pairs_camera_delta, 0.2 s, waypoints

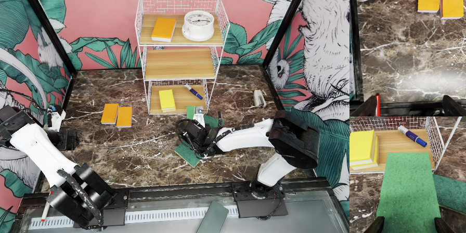R 89 39 879, -2 -37 93, 100 2 3, 53. L -389 92 713, 1 21 98, 100 -4 -1, 79. Camera 838, 0 -57 -82

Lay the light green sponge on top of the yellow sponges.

R: position x=-11 y=-1 z=-3 rotation rx=+1.2 ry=+2.3 rz=-0.2 grip=-41 | L: position x=-2 y=+33 z=+4 rotation rx=-2.9 ry=+2.6 rz=+0.9 grip=+1
